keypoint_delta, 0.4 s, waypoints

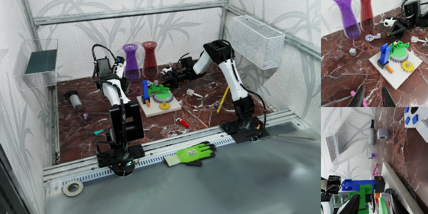R 6 792 1301, -94 14 -31, 11 99 12, 42. L -171 642 1054, 29 47 83, 95 0 -33, 26. Camera 861, 0 60 80, 100 0 0

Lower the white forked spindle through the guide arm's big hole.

R494477508498559516517541534 L500500500505500498496500501
